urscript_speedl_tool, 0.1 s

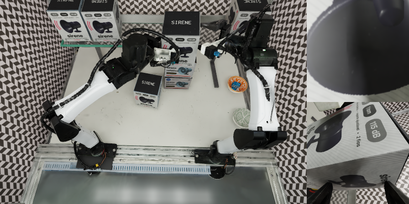R 181 455 510, -82 21 53, -3 -94 33, 75. L 29 483 524, 50 15 85, 0 98 -17, 0. Camera 919, 0 89 46, 100 0 0

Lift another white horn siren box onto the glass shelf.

speedl(in_tool([-0.183, 0.066, 0.069, -0.04, -0.26, -0.03]), a=5) # right
rq_move(47) # right
speedl(in_tool([-0.078, -0.019, 0.194, 0.15, 0.05, 0.11]), a=5) # left
rq_move(255) # left
